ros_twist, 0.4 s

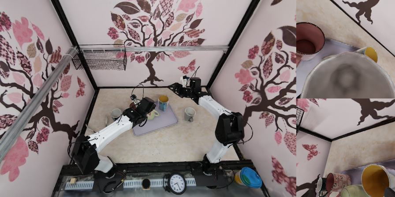R 484 -126 238, 61 69 -40, 21 -62 -76, 93. L 340 78 226, 79 -12 -61, 30 -78 54, 82. Camera -138 75 877, 64 -2 -76, -3 -100 0

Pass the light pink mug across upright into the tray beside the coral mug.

right_twist: {linear: {x: -0.026, y: 0.111, z: -0.041}, angular: {x: -0.86, y: -0.27, z: 0.66}}
right_gripper: {position: 0.093}
left_twist: {linear: {x: -0.048, y: 0.044, z: -0.021}, angular: {x: 0.68, y: 0.42, z: -0.29}}
left_gripper: {position: 0.064}
